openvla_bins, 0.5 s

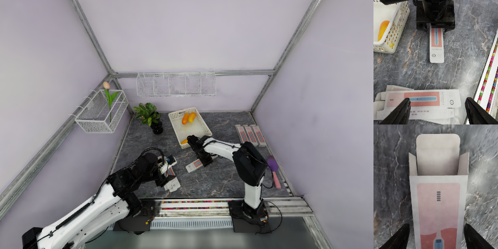R 122 241 796, 18 56 81, 49 66 -57, 72. L -88 248 615, 61 19 77, 49 67 -56, 67. Camera 791, 0 -64 -77

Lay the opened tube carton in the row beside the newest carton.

128 128 128 128 128 130 111 128 128 128 128 128 128 188
